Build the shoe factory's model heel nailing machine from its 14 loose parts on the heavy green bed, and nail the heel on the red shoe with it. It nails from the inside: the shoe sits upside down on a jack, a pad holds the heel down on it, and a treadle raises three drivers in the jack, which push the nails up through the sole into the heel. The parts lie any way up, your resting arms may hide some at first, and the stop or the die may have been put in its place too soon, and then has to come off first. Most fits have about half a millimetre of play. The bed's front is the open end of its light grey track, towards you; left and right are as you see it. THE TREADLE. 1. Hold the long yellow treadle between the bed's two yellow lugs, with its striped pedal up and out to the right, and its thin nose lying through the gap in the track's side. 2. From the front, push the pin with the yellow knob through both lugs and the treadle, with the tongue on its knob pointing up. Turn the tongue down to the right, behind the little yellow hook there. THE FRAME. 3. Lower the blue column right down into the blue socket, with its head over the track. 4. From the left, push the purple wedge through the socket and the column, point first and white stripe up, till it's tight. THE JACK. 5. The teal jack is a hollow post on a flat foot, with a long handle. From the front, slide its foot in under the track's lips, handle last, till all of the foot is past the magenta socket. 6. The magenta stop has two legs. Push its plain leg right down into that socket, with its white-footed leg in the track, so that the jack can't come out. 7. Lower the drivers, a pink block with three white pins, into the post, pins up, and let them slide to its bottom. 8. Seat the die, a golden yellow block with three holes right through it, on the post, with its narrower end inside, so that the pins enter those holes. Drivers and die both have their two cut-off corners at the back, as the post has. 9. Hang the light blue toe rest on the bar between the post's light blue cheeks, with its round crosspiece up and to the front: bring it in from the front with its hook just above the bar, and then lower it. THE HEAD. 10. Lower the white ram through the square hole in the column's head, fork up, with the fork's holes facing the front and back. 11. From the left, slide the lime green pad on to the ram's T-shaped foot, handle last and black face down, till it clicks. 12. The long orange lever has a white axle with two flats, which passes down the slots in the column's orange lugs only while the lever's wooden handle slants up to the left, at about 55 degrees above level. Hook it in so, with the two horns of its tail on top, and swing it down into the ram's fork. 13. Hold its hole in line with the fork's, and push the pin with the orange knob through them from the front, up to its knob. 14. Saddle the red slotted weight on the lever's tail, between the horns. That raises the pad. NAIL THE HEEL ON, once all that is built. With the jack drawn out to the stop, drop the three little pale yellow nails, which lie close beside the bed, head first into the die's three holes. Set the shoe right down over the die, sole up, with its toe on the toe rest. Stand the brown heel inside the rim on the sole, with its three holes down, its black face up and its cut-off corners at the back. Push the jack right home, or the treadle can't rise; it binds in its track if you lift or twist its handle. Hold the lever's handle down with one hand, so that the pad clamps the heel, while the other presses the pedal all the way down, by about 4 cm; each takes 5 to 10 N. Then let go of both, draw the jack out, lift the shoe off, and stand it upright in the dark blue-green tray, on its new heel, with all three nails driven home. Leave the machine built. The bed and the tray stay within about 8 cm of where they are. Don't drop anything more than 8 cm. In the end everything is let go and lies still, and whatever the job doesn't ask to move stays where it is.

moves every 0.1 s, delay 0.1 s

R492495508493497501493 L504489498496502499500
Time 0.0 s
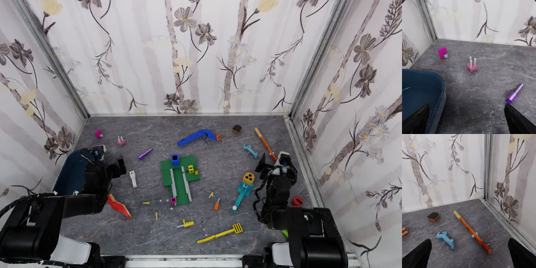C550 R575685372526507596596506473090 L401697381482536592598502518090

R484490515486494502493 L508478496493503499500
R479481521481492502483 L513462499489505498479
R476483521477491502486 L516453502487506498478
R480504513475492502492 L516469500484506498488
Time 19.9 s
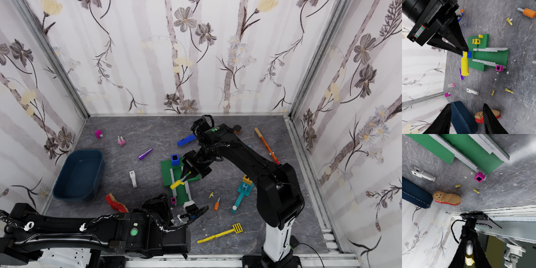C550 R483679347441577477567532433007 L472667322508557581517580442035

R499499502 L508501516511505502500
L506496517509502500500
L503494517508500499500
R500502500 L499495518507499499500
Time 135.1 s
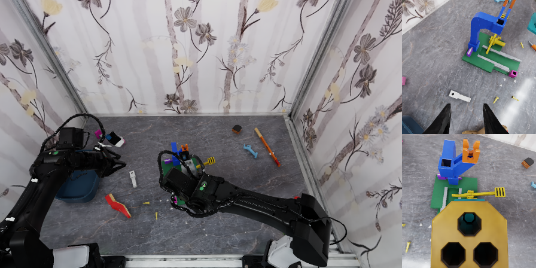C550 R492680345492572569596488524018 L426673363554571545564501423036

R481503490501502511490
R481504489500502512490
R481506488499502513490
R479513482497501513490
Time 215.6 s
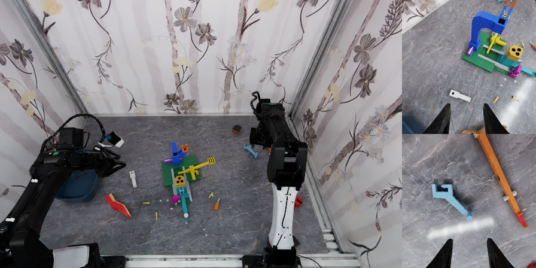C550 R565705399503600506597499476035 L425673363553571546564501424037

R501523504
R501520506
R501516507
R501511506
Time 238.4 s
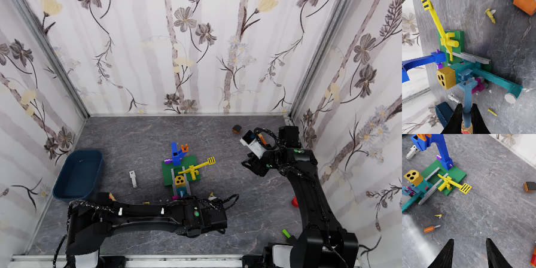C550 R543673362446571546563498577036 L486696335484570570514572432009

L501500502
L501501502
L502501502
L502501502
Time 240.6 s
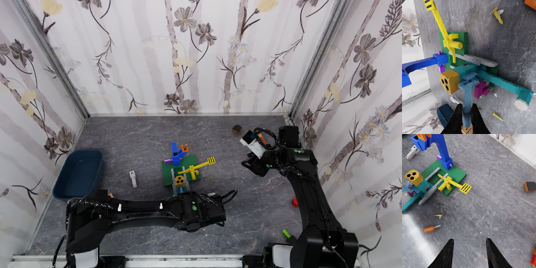C550 R543673362446571546563498577036 L485696339484570570514572432009

L500506502498500500492
L500509500
L500510499
L500512497
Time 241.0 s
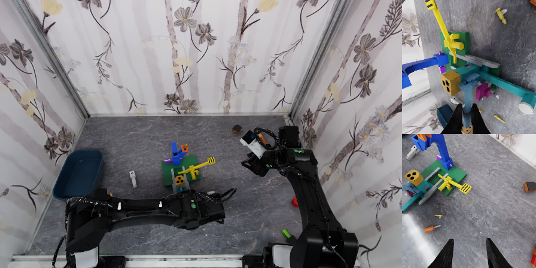C550 R543673362446571546563498577036 L485697340484570570514572432009

L501513497
L501514497497501501492
L500514497496501501492
L501512497497500501492
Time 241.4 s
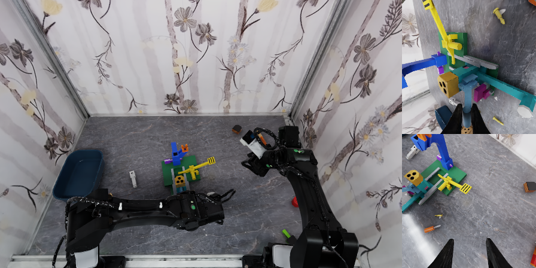C550 R543673362446571546563498577036 L485698340485570570515572432009

L501510497497500501492
L501509497497500501492
L501509497497500501492
L500509497497500501492
L501509497497500501492
L501509497497500501492
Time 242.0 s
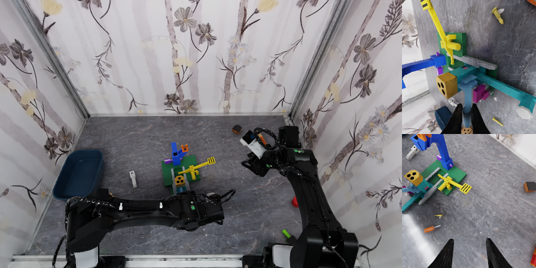C550 R543673362446571546563498577036 L485699340485570570515571431009

L500508497497500501492
L500507497
L500506497
L500506497
L500506497
L500500500500500500492
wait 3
L501499500
L501498500500500499492
L501498500500500499516
L501498500500500499516
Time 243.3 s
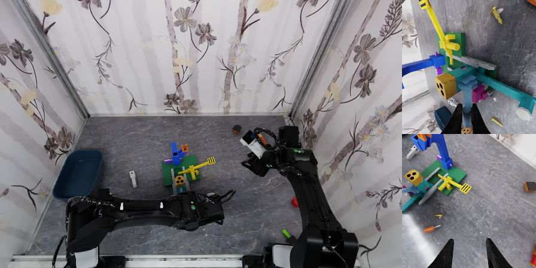C550 R543673362446571546563498577036 L485699340485570569514571431010

L501497501501500499513
L501494503503500500500
L500493504504500500500
L500493504504500500500
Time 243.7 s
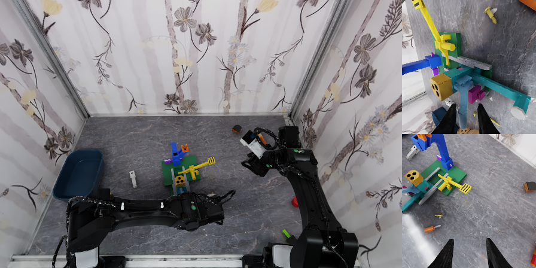C550 R543673362446571546563498577036 L485701339485572567515569429023

L501486495503500500500
L503479486
L493467484501496499500
L485457483499493497500
L469458495496486495500
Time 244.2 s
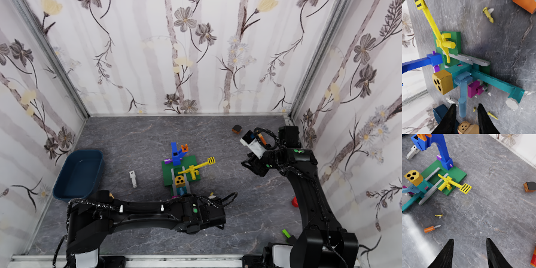C550 R543673362446571546563499577036 L485697336484572567514569429023

L459462504493481494500
L464473507493483494500
L463481509491481494505
L464485508490480493505
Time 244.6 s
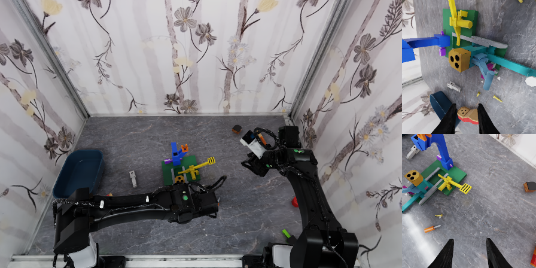C550 R543673362446571546563499577036 L475688338477575561528566430024

L463485510489477492506
L463484511489476490500
L466485509489476490505
L467487507488476489500
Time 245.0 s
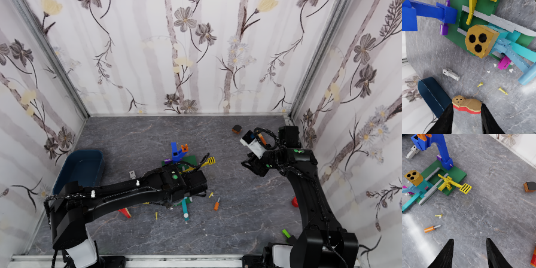C550 R543673362446571546563499577036 L464687344468582547548557434031

L470489506489476489505
L471490506489476489500
L474492505490476489505
L476493506490476488500
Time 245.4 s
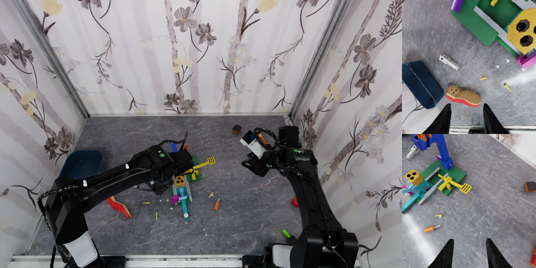C550 R543673362446571546563499577036 L453685349465589530569546444037

L477495506490476489505
L478498507489476489500
L480501508489476489500
L480504509489476489500
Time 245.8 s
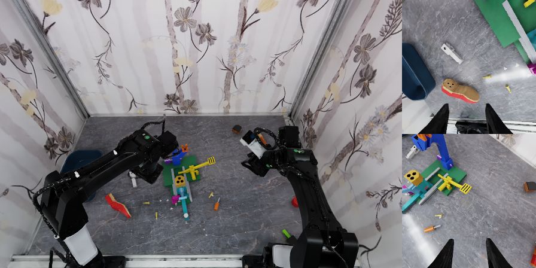C550 R543673362446571546563499577036 L444684354469594515586535462042

L481505510489476489500
L482505511490476488500
L483506513491476488500
L483507514491476487500
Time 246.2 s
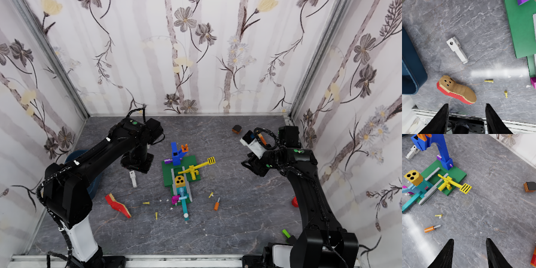C550 R543673362446571546563499577036 L436686360476597501596524483042

L482509517491476487500
L482511518492476487500
L482515520492477487500
L483518520493478487500
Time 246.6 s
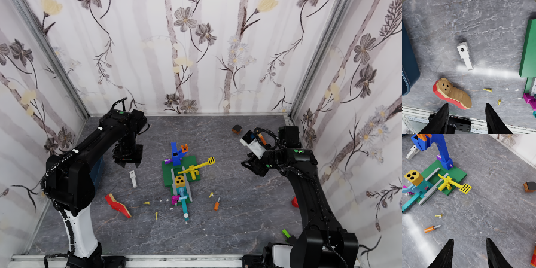C550 R543673362446571546563499577036 L427691368487599490599514508042

L490514516495483489500
L494516514496486490500
L498516514498489491500
L499517516498491492500
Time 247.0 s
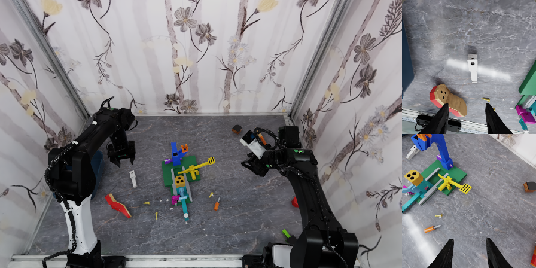C550 R543673362446571546563499577036 L420697373496598483596508525042

L498516515499492493500
L501514510499494494500
L504511505500496495500
L506509502500498496500
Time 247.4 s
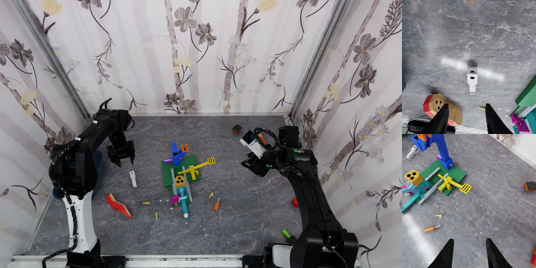C550 R543673362446571546563499577036 L419703377501598482595505532042

L505511499499498496500
L505512496498499497500
L505512496498499497500
L504512496498499497500
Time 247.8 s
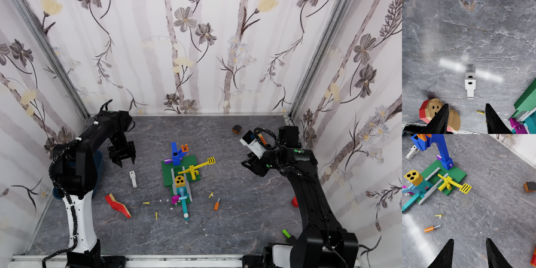C550 R543673362446571546563499577036 L419705378502599483594504533042

L505510497498499497500
L504507497498499497500
L504504497498499497500
L504504496497499497500
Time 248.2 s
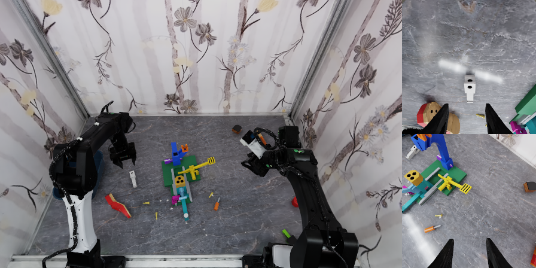C550 R543673362446571546563499577036 L419707378502599484595503533042

L504504495497499497500
L504504494497499497500
L504503495497499497500
L502501496498499498500
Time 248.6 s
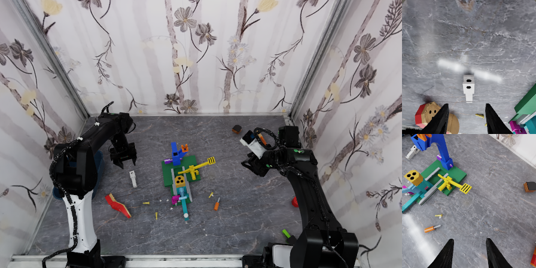C550 R543673362446571546563499577036 L420708378503598483594502533042

L501500498
hold
hold
L499499498
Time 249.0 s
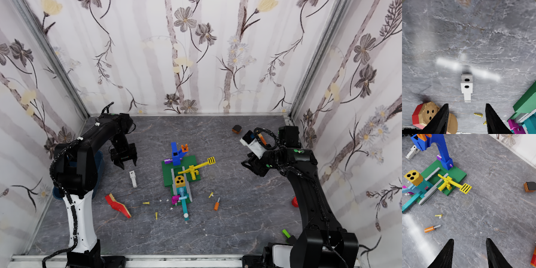C550 R543673362446571546563499577036 L420708378505598482594501533042

L499499498
hold
L500508497
L500517496
L500516498
L501515503
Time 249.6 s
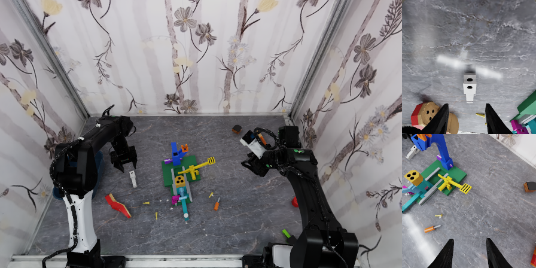C550 R543673362446571546563499577036 L420711375505598479594503534042

L502514508504500500500
L502516506504500500500
L502515506503500500500
L502511506503500500500
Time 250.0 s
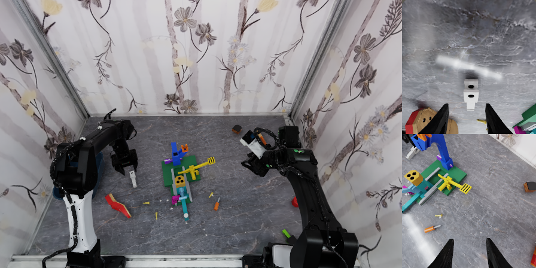C550 R543673362446571546563499577036 L420716374505598479594503534042

L502509507503500500500
L502509506503500500500
L502511505
L502510504
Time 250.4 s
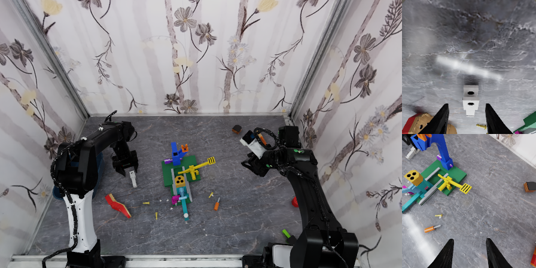C550 R543673362446571546563499577036 L420718374505598479594502535042

L502509505
L502507505
L502506505
L502506505
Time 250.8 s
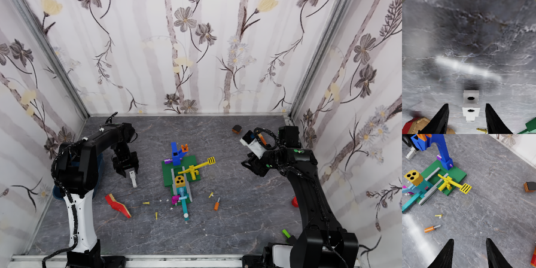C550 R543673362446571546563499577036 L420720374505598480594502535042

L502505505
L502504505
L502503504
L502502504
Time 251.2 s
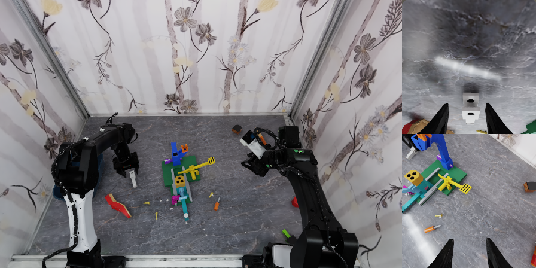C550 R543673362446571546563499577036 L420721374505598480594502535042

L502502503
L502502502
hold
hold
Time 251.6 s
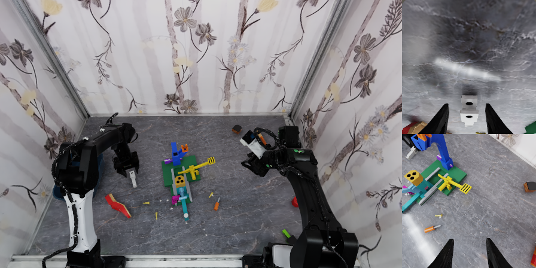C550 R543673362446571546563499577036 L420721375505598481594502535042

hold
hold
hold
L499500500500501501460
L499500500500501501460
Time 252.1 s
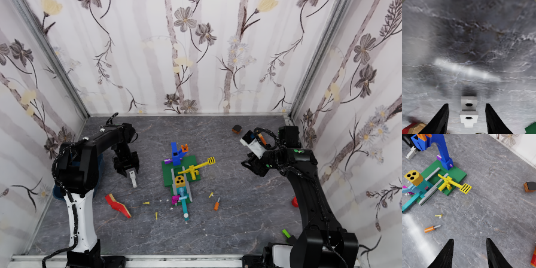C550 R543673362446571546563499577036 L420721376505598481594501535031

L500499500500501501479
L500499499500500500481
L500499499500500500481
L500500499500500500481
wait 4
L500490499
L500480499
L501462496501501501490
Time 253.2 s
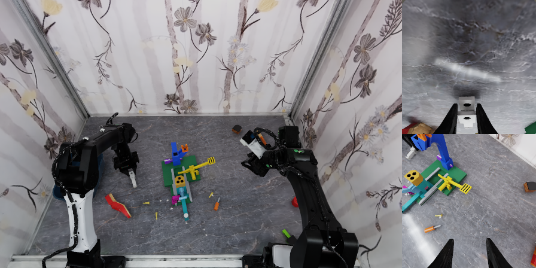C550 R543673362446571546563499577036 L420721375506598481594501535020

L501445494502502502490
L505431495509506507490
L508423493515510511490
L510431493519512514490
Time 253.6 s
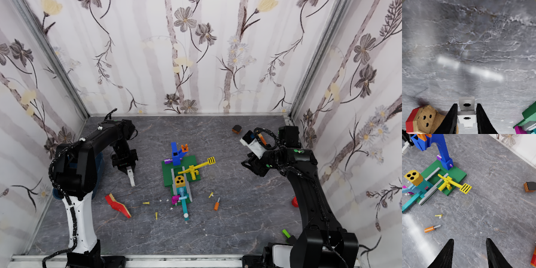C550 R543673362446571546563499577036 L421711373501598482595504532020

L509441495520512515490
L506455499521510516490
L505462504522509516490
L508462510525508515490
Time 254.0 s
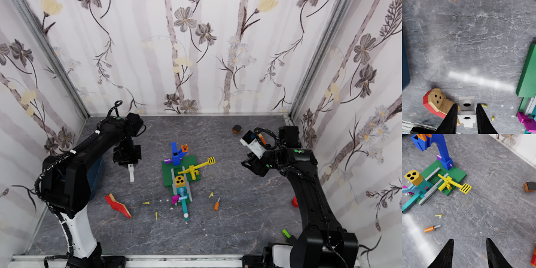C550 R543673362446571546563499577036 L427695370487599501597512519020

L511459516528507513490
L513456520531506511490
L515455522532506510490
L517453522533505509490
